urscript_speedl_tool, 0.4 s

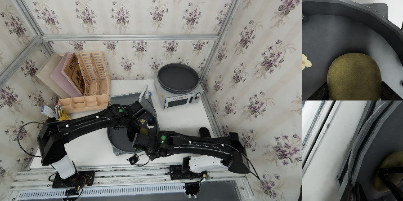R -4 716 256, -24 91 33, -54 -41 73, 5. L -52 720 336, 32 95 5, 20 -2 -98, 68. Camera 844, 2 78 62, 100 -2 0

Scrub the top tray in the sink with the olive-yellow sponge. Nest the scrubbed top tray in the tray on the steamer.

speedl(in_tool([0.000, 0.000, 0.000, 0.00, 0.00, 0.00]), a=5) # right
rq_move(255) # right
speedl(in_tool([-0.004, -0.025, 0.000, 0.00, -0.01, 0.00]), a=5) # left
rq_move(175) # left
